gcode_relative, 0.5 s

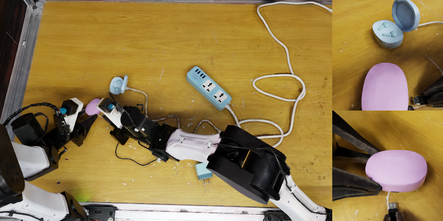R 289 249 13, 39 79 -46, 87 -49 -10, 8. L 299 308 21, 74 -52 -42, -58 -82 0, 37. Camera 49 59 793, 33 2 -95, 3 -100 -1

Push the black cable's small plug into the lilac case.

T1 G91 G1 X-0.3 Y-0.5 Z-0.7 A0.0 B0.0 C0.0 S0.9
T2 G91 G1 X-0.3 Y-0.2 Z0.5 A0.0 B0.0 C0.0 S30.3
